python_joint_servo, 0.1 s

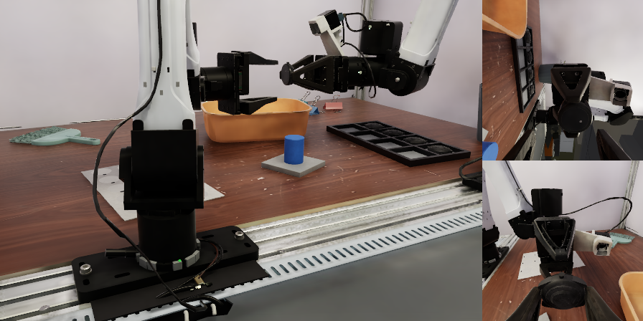R joints 25 104 30 77 -60 7, 275 -19 158, 11 99 -1, 99 -11 -6, 41. L joints -22 103 32 68 65 -89, 277 28 150, 6 -100 -2, 5 -2 100, 59. Camera -429 419 266, 86 -41 -32, -43 -90 0
right.servo_j([0.431, 1.817, 0.524, 1.339, -1.040, 0.115])
right.gripper.move(0.041)
left.servo_j([-0.382, 1.797, 0.561, 1.179, 1.131, -1.561])
left.gripper.move(0.059)

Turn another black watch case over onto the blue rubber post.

right.gripper.move(0.033)
left.servo_j([-0.384, 1.785, 0.566, 1.200, 1.121, -1.565])
left.gripper.move(0.060)
